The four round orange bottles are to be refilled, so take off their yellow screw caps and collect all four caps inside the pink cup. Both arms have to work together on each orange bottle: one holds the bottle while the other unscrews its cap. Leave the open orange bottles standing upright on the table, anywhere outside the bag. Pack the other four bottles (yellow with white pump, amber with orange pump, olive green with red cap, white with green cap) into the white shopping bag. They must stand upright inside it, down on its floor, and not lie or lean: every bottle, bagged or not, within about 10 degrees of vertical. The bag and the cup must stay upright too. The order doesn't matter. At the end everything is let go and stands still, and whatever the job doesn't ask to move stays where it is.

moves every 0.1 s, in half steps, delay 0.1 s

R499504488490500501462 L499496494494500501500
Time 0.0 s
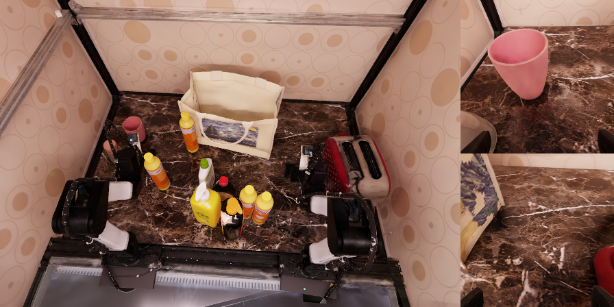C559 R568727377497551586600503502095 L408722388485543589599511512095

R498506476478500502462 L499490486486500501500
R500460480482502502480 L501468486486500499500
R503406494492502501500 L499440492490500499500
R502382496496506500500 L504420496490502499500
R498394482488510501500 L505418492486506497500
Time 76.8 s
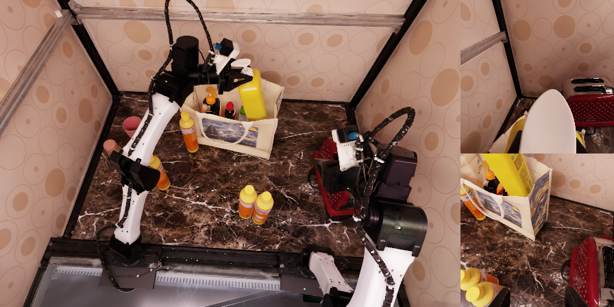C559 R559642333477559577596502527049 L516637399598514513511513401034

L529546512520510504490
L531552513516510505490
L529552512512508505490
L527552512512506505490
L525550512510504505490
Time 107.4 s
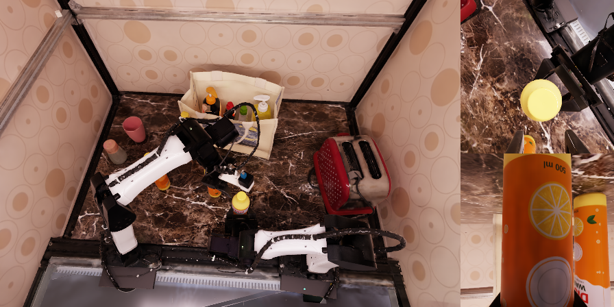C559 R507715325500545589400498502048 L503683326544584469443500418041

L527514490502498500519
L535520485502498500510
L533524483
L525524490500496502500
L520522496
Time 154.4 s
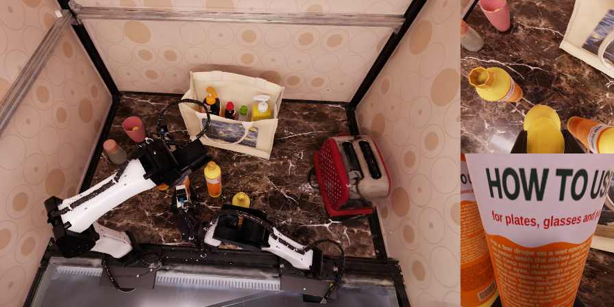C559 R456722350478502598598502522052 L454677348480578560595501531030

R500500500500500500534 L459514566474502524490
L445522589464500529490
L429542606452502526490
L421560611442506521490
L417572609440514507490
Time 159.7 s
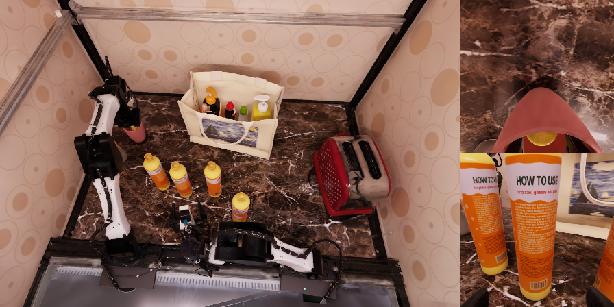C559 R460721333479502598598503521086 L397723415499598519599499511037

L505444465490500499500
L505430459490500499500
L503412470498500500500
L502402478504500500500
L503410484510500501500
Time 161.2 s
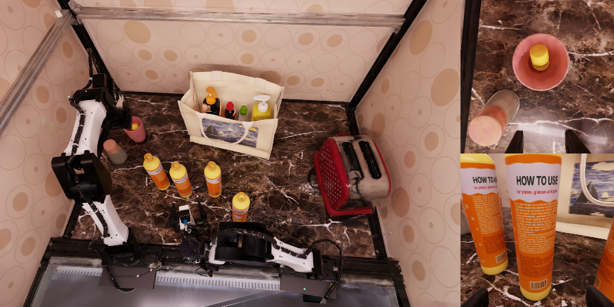C559 R460721333479502598598503521086 L400700397497595532599499511037

L501472506518500502500
L499472508516500503500
L499470506514500501500
L500472502512500501500
L500472500512500501500
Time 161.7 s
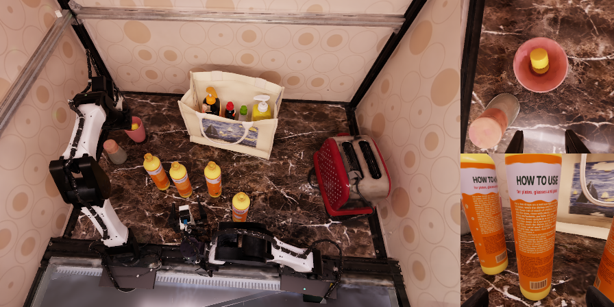C559 R460721333479502598598503521086 L399699398497594535599499511037

L500474500510500501500
L500480500508500501500
L500492502
hold
L500506500
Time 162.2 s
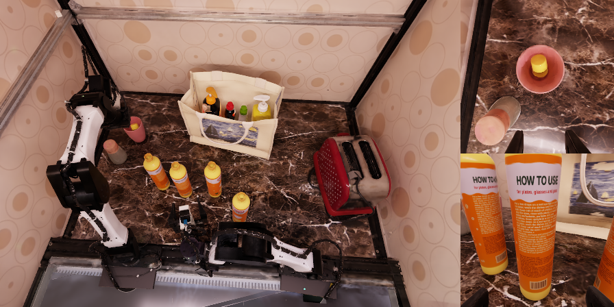C559 R460721333479502598598503521086 L399696398496591540599500511037

L500506500
L500504500
L500504500
L500504500
L500504500
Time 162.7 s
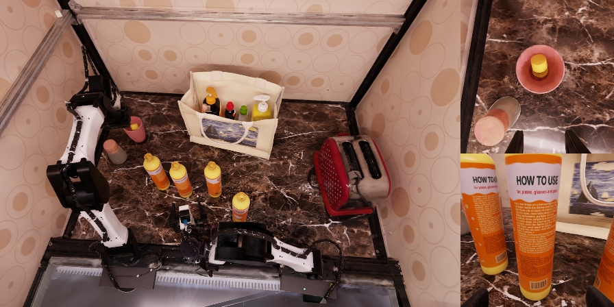C559 R460721333479502598598503521086 L399696398496591540599500511037

L500504500
hold
L500504500
hold
hold
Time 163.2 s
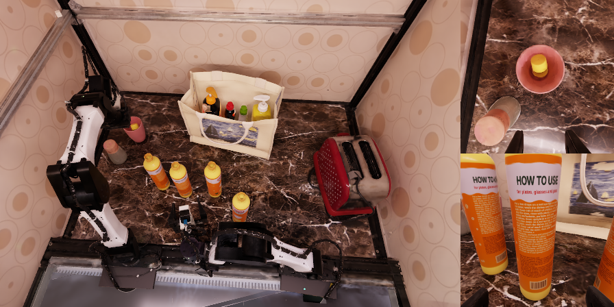C559 R460721333479502598598503521086 L399696398496591540599500511037

hold
hold
hold
hold
hold
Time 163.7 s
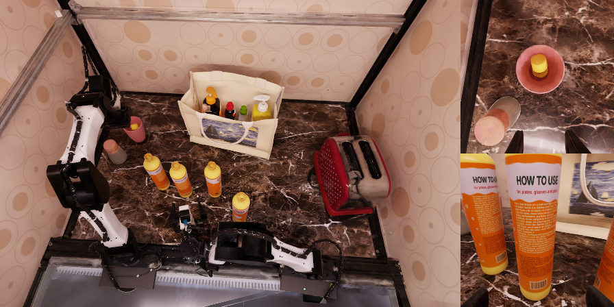C559 R460721333479502598598503521086 L399696398496591540599500511037

done
